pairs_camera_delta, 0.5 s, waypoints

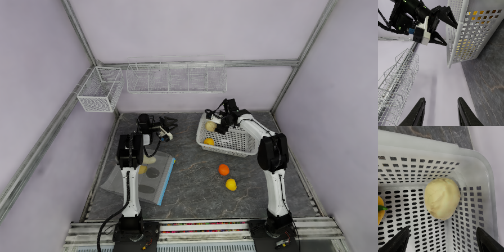R 178 -9 1024, -32 17 93, 29 -92 26, 87. L -81 -17 987, 96 -21 18, 0 66 75, 43. Camera 886, 0 -64 -77

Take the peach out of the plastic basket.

R: position x=+0 y=+0 z=+0 grip=+1 | L: position x=+6 y=+1 z=+1 rotation rx=+1.0 ry=+1.0 rz=+1.2 grip=+1
